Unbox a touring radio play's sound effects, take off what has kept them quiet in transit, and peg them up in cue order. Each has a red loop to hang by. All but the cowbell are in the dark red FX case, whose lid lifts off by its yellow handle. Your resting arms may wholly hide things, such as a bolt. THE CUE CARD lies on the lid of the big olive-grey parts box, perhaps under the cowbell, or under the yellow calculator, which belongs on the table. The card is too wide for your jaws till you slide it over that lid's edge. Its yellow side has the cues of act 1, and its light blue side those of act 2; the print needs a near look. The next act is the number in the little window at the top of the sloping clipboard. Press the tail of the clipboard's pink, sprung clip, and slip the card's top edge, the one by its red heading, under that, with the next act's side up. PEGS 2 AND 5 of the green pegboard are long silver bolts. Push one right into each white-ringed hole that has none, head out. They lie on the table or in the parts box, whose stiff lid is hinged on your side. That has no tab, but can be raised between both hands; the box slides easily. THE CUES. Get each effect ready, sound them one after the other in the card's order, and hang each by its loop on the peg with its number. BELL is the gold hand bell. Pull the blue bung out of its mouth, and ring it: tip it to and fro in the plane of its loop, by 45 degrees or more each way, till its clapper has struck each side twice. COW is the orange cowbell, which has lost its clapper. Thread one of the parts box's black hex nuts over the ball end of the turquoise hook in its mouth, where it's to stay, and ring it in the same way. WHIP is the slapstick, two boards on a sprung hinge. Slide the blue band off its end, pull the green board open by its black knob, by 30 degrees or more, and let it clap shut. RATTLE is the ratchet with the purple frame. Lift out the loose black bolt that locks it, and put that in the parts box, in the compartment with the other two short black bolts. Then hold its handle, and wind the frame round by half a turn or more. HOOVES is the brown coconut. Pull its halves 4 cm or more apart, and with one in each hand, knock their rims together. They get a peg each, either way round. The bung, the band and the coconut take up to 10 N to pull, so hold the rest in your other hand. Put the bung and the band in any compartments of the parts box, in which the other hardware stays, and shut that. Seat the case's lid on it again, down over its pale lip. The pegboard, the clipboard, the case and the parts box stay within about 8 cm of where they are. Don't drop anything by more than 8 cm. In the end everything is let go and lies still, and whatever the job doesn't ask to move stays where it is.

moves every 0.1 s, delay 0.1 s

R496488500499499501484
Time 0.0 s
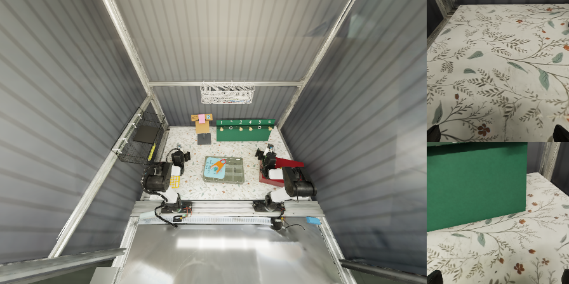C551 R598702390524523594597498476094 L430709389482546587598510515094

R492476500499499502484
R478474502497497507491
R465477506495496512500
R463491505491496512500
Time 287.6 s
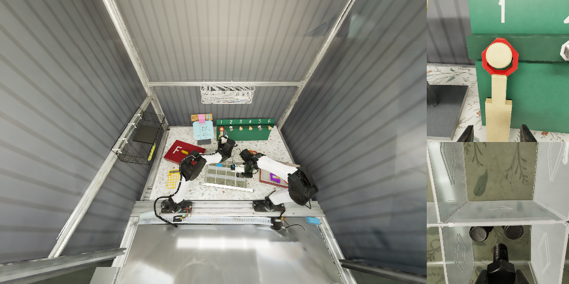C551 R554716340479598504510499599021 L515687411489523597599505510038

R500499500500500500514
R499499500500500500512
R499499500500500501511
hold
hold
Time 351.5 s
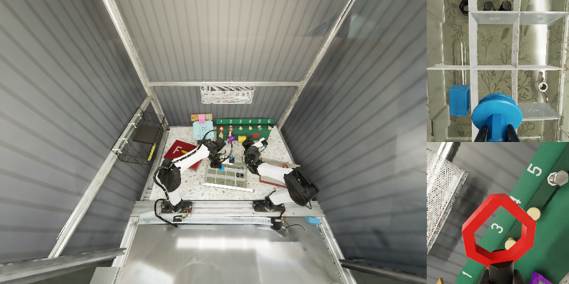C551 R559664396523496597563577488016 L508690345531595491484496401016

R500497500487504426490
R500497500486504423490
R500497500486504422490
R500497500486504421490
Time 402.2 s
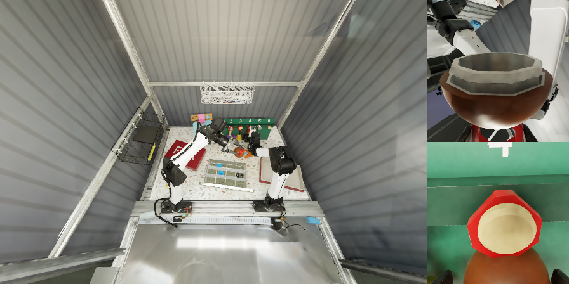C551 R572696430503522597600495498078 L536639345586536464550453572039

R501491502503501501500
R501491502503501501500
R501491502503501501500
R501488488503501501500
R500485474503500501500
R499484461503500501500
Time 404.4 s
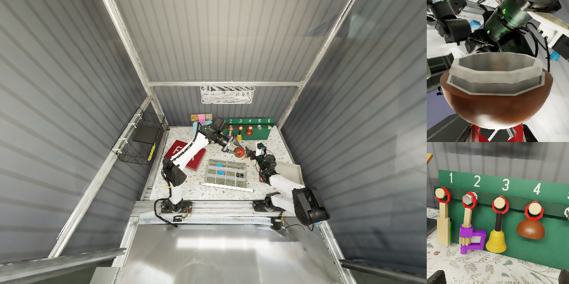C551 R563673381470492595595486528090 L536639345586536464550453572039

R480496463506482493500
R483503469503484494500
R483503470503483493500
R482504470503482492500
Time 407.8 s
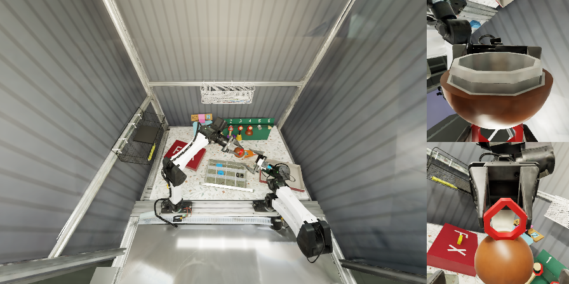C551 R540651347414472541550450571090 L536639345586536464550453572039

R490499514502503500500
R488496512503502501500
R491496510503503501500
R494495508504503501500
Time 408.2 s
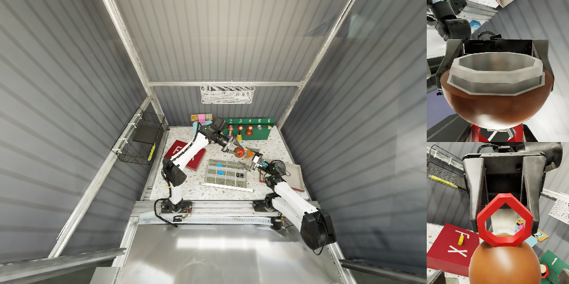C551 R536652351413473542550451572090 L536639345586536464550453572039

R494495507504503501500
R493494507504502501500
R492495506503502501500
R493495506503502500500
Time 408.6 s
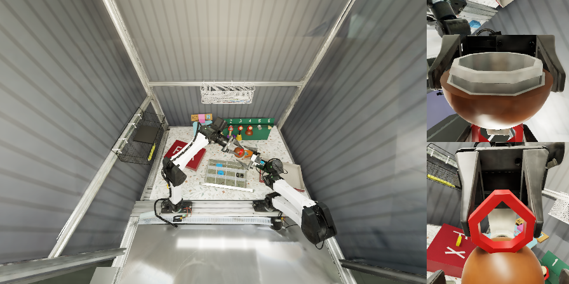C551 R534652353414472542550451571090 L536639345586536464550453572039

R494496505503502500500
R496497504503502500500
R498499503
R499499502
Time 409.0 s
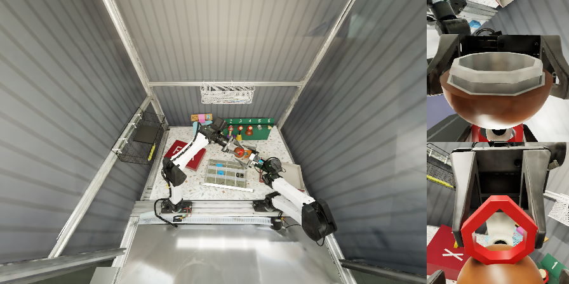C551 R532652354414472542551451571090 L536639345586536464550453572039

R499498501
R499499501
hold
R499499501501501500460
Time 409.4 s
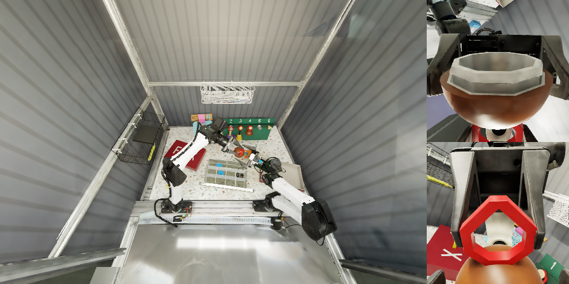C551 R532651355414472542551450570090 L536639345586536464550453572039

R499499501501500500460
R500500500500500500460
R501499501501501500460
R501499501501501500460
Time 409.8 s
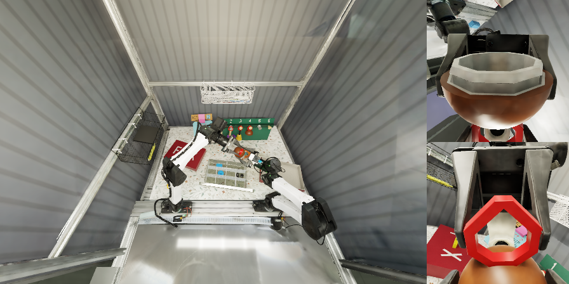C551 R532652355414472542551450570067 L536639345586536465550452572039

R501499500500501500460
R501499501
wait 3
L500500500500500501518
L500500500500500501518
L500500500500500501517
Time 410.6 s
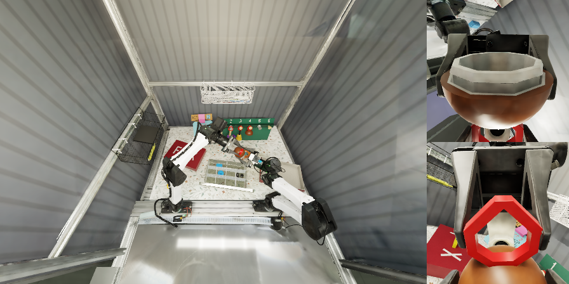C551 R532651355414471543551449569067 L536639345586537464550452572047

hold
R498502498
R498502498
R498501497 L501502502
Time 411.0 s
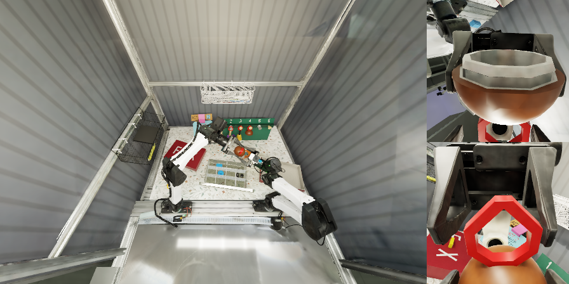C551 R533651355415471544553449568067 L536638345586537464550452572056

R498501497 L501503502
R499501497 L489498507
R499501498 L477492512
R511505495499499500490 L473489509504503499500
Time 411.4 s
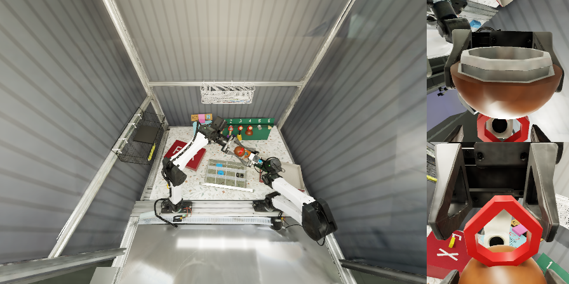C551 R532651355415471544552449568067 L535637345586537465550452572056

R523509493498501501490 L473491505507505499500
R531514505493507501490 L483495491511510498500
R531523518487511501490 L491498483514513498500
R520522520486508501490 L496501485511511498500
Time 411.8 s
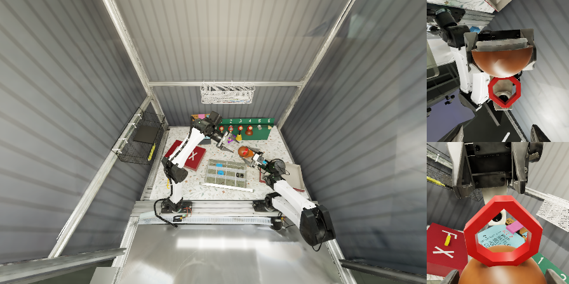C551 R539650355417470547556449566067 L528632348586540467551443564056

R520527526483510501490 L498502488513510498500
R522527531482513501490 L499503488515510499500
R521523529484513501490 L500503491514508499500
R525520532484516501490 L499503490515509499506
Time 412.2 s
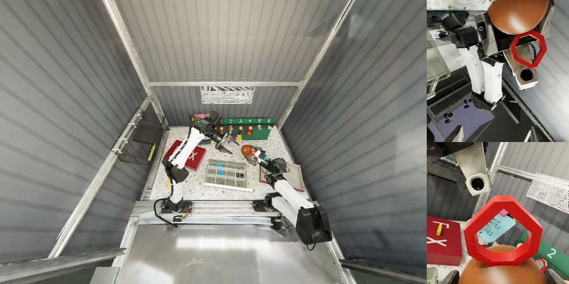C551 R545656362422477558562458566067 L527630344583542465555433550056

R528518536484517501490 L499503490517509499506
R525513531487516501490 L499502492515508499500
R527516534486517502490 L499502491517509498500
R528519534484518502490 L499503491518510498500
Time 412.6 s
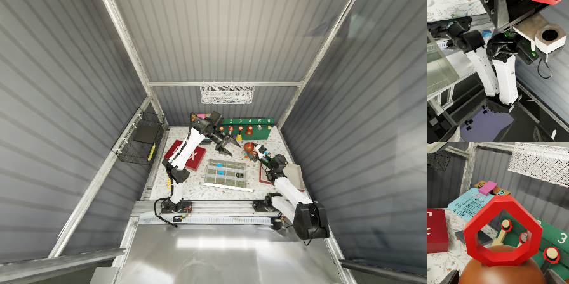C551 R552661371431486571571467562067 L527630340581546464557425534061

R527516531487516501490 L499502492516508499500
R529516532486517501490 L499499490518509498500
R530517533486518501490 L498499490519509497500
R526514529488516501490 L498500492517508498500
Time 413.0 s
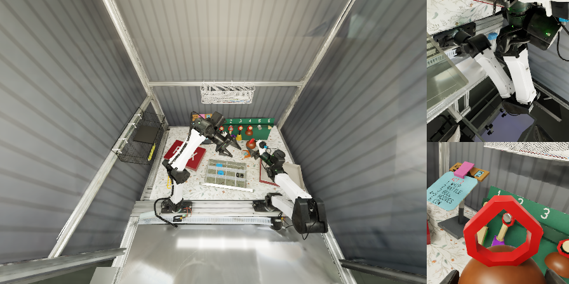C551 R560666381444497583581477554067 L528630337578551465559420514061

R529515530487517501490 L497498490518509497500
R531516532486518501490 L495496488521509496500
R528514528488516501490 L495494488519508496500
R529516529487517501490 L494493487520509495500
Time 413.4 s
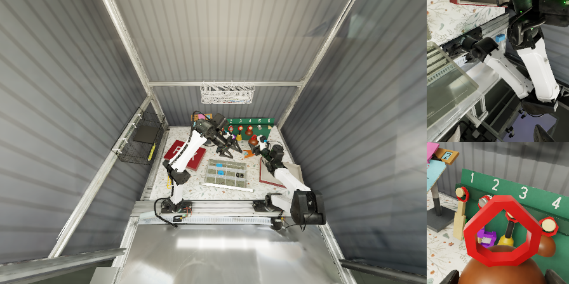C551 R566670388456507589588483545067 L528632334576555466559419500061

R531517530486517501490 L496493489522510494500
R528514527488515501490 L498497492519508495500
R531514528488517501490 L499498492521509495500
R532517529486518501490 L499498493523509494500
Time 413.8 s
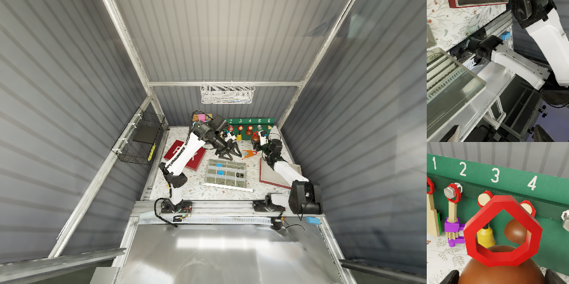C551 R574674398470520593594489532067 L527631329574559468556420480061

R528514525488516501490 L499497495521508494500
R530515527487517501490 L499496494522509493500
R532517527486518501490 L500496494524509493500
R529515525488516501490 L501498495521508494500
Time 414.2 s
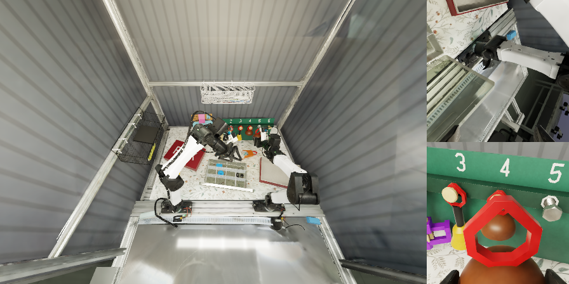C551 R580678405482531593597492521067 L526632326573562471552423464061

R530517523488516500490 L501498493523509493500
R529518522488516500490 L501499494525510492500
R526518524489514500490 L501502492528512492500
R523519523492512501490 L502501492530513491500
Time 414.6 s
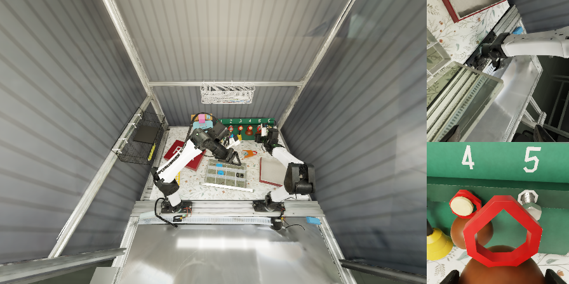C551 R587682414496543590600494507067 L526635321571566475544431443061

R517520519494508501490 L503501493531513490500
R513520518497505500490 L503502495531512490500
R510513513499503500490 L504503495531512490500
R509505508 L505503496532512490500
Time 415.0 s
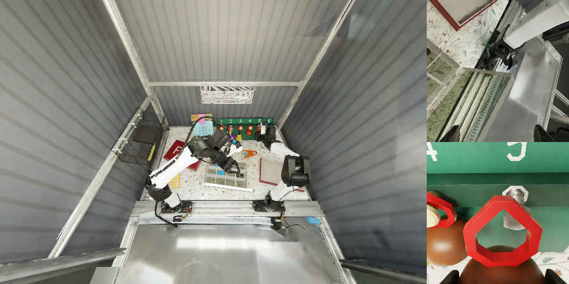C551 R589688419500549587600495503067 L525638316570568480534443425061

R508497506503503500490 L505503496532512490500
R508495506503502500490 L506504497531512489500
R507495506503502500490 L506504497531512489500
R507495506503502500490 L506504497531512489500
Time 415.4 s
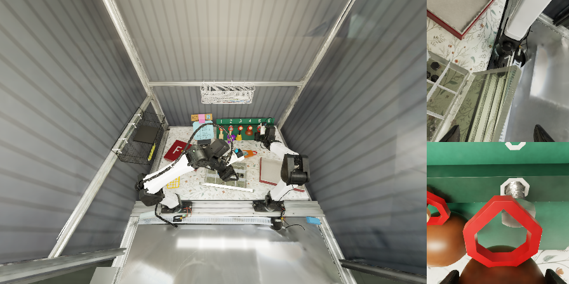C551 R589690419501550587600495502067 L524644311570570487520463409061

R506497505503502500490 L507504496531512488500
R504498504 L507504496531512488500
R502499502 L507504497531511488500
L508503497530511488500
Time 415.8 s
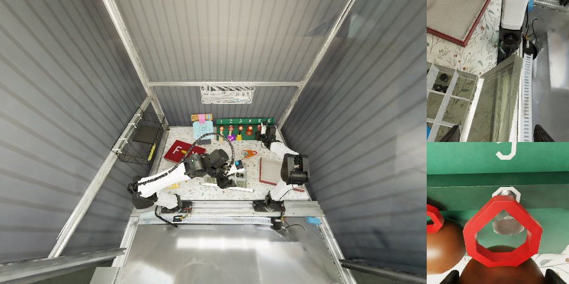C551 R591688420502548588600495501067 L523651306572569494502489401061

L509498502524507488500
L509496503521506489500
R500502499 L509495503519505489500
R500502499 L507496501518506490500
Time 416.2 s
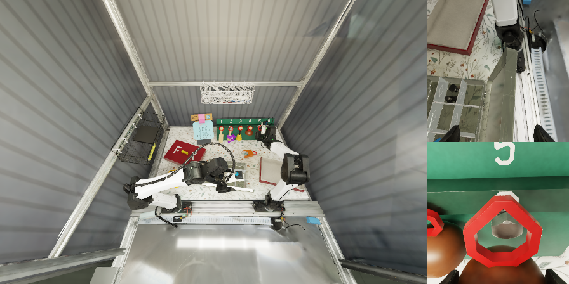C551 R591688421502547588600495500067 L524655304574567500492508401061

R500502499 L506496500516505490500
R500502499 L506494501514504490500
R500502499 L506494501514504490500
R500502499 L506494500513504491500
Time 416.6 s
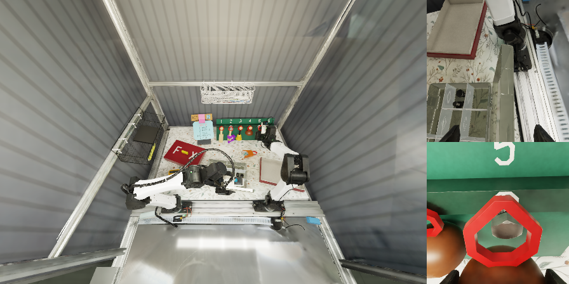C551 R591688421502547588600495500067 L524657303575566502486519403061

R500502499 L506495500513504491500
R499502499 L506493501510502492500
R500502499 L505491503507500492500
R500502499 L505488504505499492500
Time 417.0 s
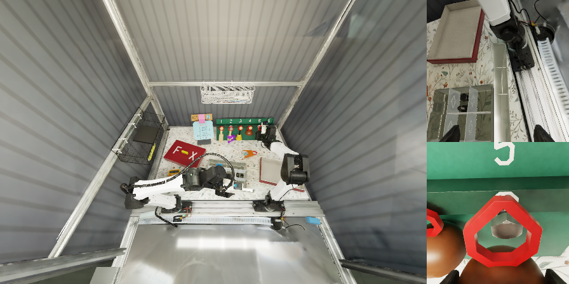C551 R591688421502547588600495500067 L524659301576564504482527405061

R500502499 L505489505504499492500
R500502499 L504490504503499493500
R500502499 L504491503503499493500
R500502499 L504491503502499494500
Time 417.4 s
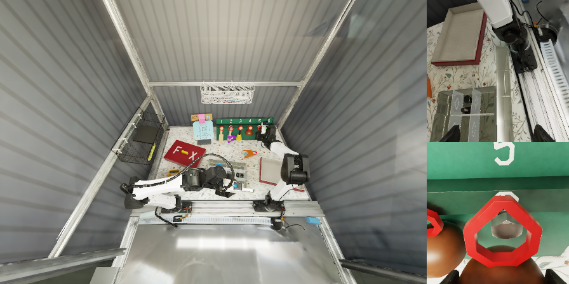C551 R591688421502547588600495500067 L525658302578563505483529406061

R500502499 L504492502501500495500
R500502499 L503495501501500497500
R500502499 L501498500
R500502499
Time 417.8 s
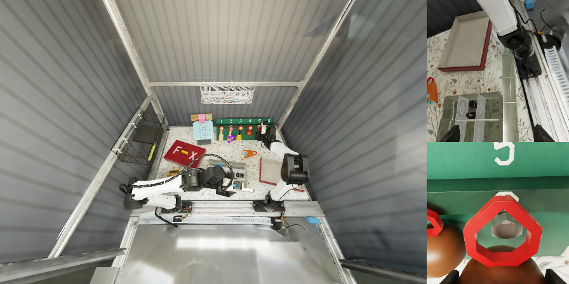C551 R591688421502547588600495500067 L526656303581559507485532406061

R500502499
R499502499
R499502499
R502503500500501498490
R505504502502502497490
R504506503502501497490
R503505504502501498490
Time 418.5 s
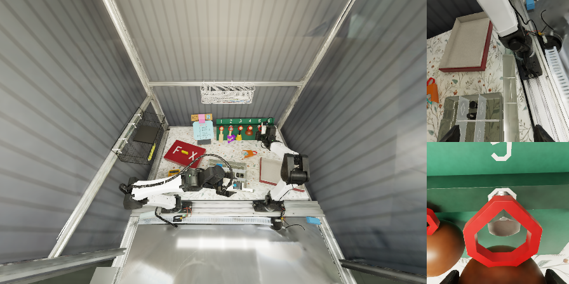C551 R592689420504547588600494499067 L526656303581558507485532407061

R502501505503500498490
R501497506503500498490
R501496506503500498490
R501496507503500498490
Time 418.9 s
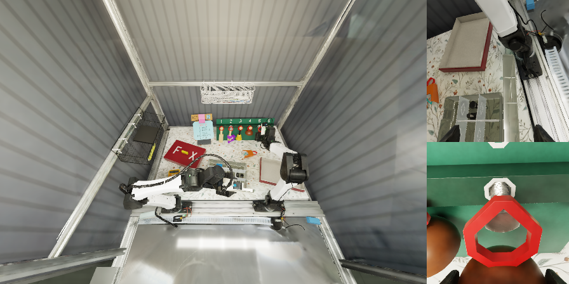C551 R592692421504548588600493499067 L526656303581558507485532407061

R501495508503499499490
R500494508504499499490
R500494508504499499490
R500495508504499498490
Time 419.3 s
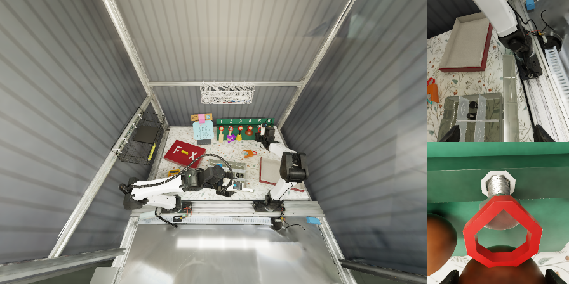C551 R593693421505549587600493498067 L526656303581558507485532407061

R500498507504499498490
R500501506503499499490
R499502505
R499502503
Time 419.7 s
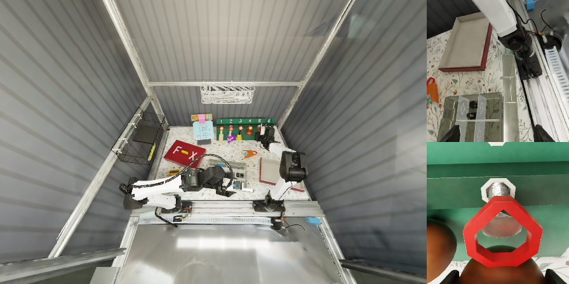C551 R593693423505546589600493498067 L526656303581559507485532407061

R499502503
R499502503
R499502506
R499502508
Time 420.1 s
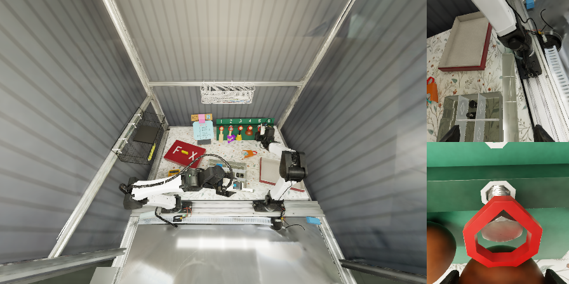C551 R593693424505545589600493498067 L525656303581559507485532406061

R499502511502499499490
R499502513503499499490
R499502510503499499490
R499502509504499499490
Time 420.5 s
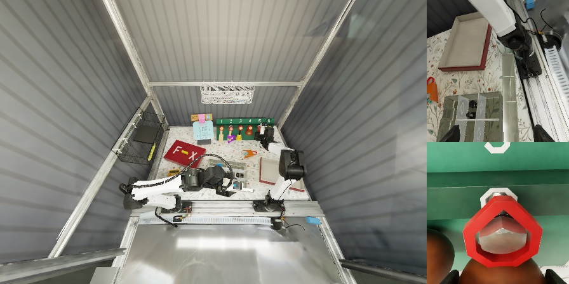C551 R593694426505543590600493498067 L525656303581559507485532406061

R499502509506499499490
R499502510508499499490
R499502510513499499490
R499499509517500499490
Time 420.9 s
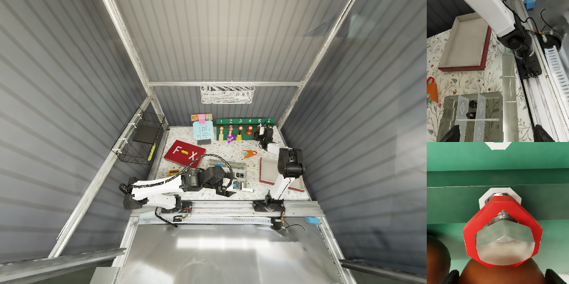C551 R592696429504538593600493498067 L525656303581559507485532406061

R499498507514500499490
R500497505509500499490
R499496503505500499490
R499497502503500499490
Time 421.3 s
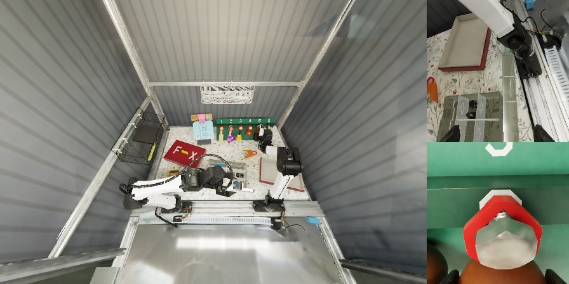C551 R592696431504529596600493498067 L525656303581559507485532406061

R499497501
R499497501
R499497501
R499497501
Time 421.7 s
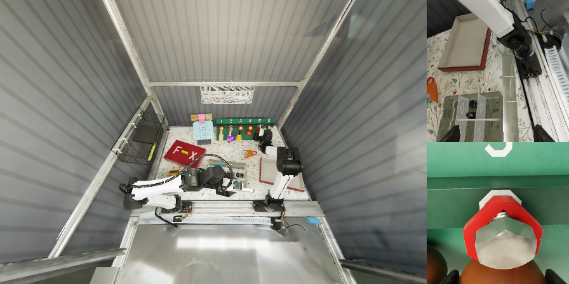C551 R593696431504527596600493497067 L525656303581559507485532406061

R499497501
R500498501
hold
hold
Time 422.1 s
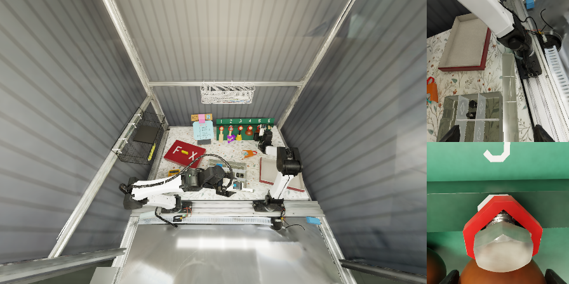C551 R593695431505526596600493497067 L525656303581559507485532406061

hold
R499499500500499500514
R499499500500499500513
R499499500500499500512
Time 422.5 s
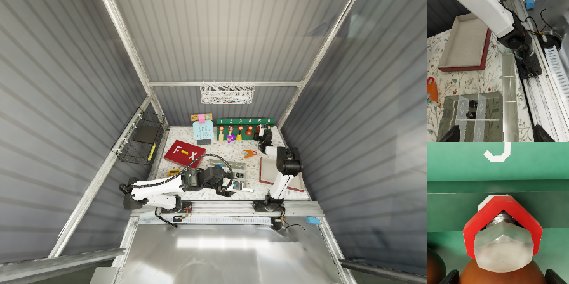C551 R593695431505526596600492497078 L525656303581559507485532406061

hold
hold
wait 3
R499497485
R498493471
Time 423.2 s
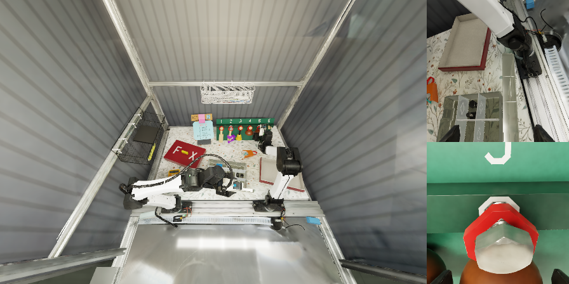C551 R593695431505526596600492497078 L525656303581559507485532406061

R498488458
R498475457
R499475471503500500500
R493486473497501501500
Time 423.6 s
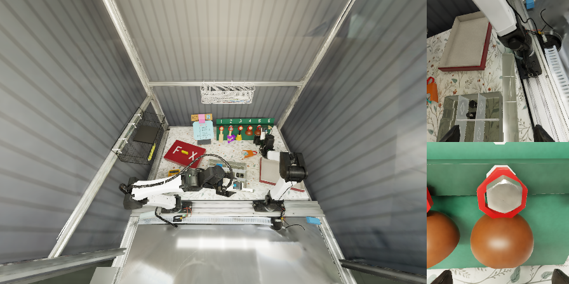C551 R592693419504527596600492498078 L525656303581559507485532406061

R487500470489501502500
R482511461481502502500
R476514457477503503500
R476518456473504503500
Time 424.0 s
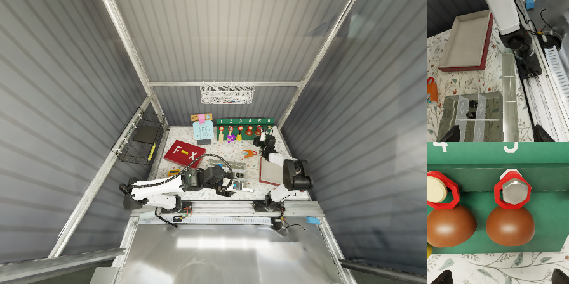C551 R588690411503533594600493499078 L525656303581559507485532406061

R478523454470505503500
R489518466477506502500
R489513466478506502460
R487510463478507502460
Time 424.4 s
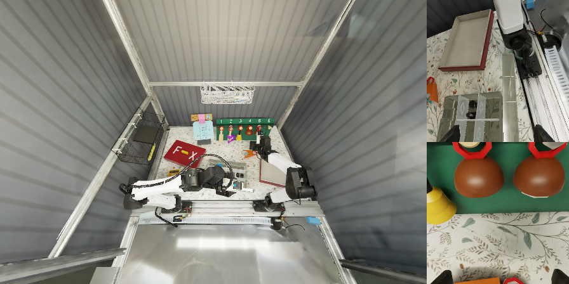C551 R579695399502554584600495501069 L525656303581559507485532406061

R488505469482506501473
R486504466481505501493
R487506462478506501500
R489505467481505501500
